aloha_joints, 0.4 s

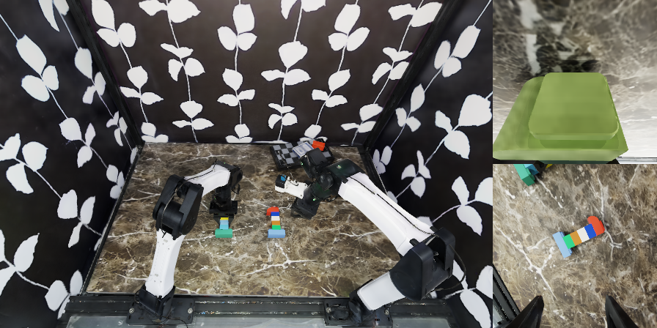R joints 29 89 82 -69 -11 -35, 272 -123 198, 12 29 -95, 90 -44 -2, 60. L joints -27 127 93 -74 9 -26, 293 127 30, -35 0 -94, 1 -100 0, 31. Camera -125 52 898, 64 -1 -77, 0 -100 1
[-0.472, 2.223, 1.629, -1.292, 0.149, -0.458, 0.33, 0.511, 1.545, 1.433, -1.202, -0.198, -0.604, 0.64]

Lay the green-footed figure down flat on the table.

[-0.475, 2.232, 1.605, -1.257, 0.140, -0.464, 0.00, 0.511, 1.545, 1.433, -1.202, -0.198, -0.604, 0.66]
